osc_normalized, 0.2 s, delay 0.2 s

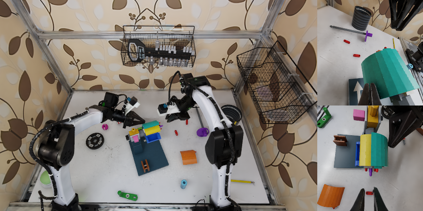R 357 -104 218, -11 58 -80, 92 36 14, 13. L 383 25 159, -4 -93 -36, -91 -12 39, 0. Camera -112 -78 901, 63 3 -78, 2 -100 -2

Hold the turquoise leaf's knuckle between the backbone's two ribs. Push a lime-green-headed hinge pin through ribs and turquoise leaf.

[0.000, 0.000, 0.000, 0.000, 0.000, 0.000, 0.74, -0.017, -0.004, -0.001, -0.002, -0.004, 0.001, 1.00]
